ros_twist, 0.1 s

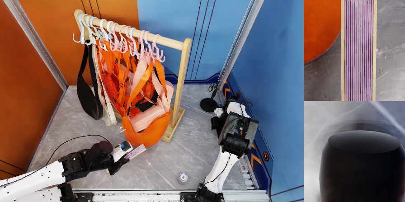R 369 -474 19, 7 -1 -100, 1 -100 1, 68. L 156 46 127, 35 -60 -72, -86 -50 -1, 24. Camera -108 -91 873, 63 1 -77, 0 -100 -2

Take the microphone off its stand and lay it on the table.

right_twist: {linear: {x: -0.015, y: 0.021, z: 0.129}, angular: {x: -0.01, y: -0.11, z: 0.00}}
right_gripper: {position: 0.068}
left_twist: {linear: {x: 0.010, y: -0.124, z: -0.043}, angular: {x: 0.04, y: 0.04, z: -0.10}}
left_gripper: {position: 0.015}
